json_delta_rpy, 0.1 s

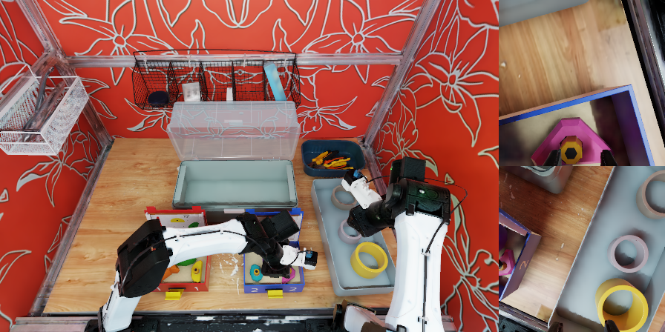R 213 -323 254, 37 18 -91, 43 -90 0, 25. L 151 -161 68, -14 -46 -88, -97 24 2, 29. Camera -132 -56 877, 64 1 -76, 0 -100 -1

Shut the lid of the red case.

{"right": {"grip": 0.27}, "left": {"position": {"x": 3.9, "y": 12.0, "z": 15.6}, "rotation": {"roll": 0.0, "pitch": 0.4, "yaw": 3.8}}}
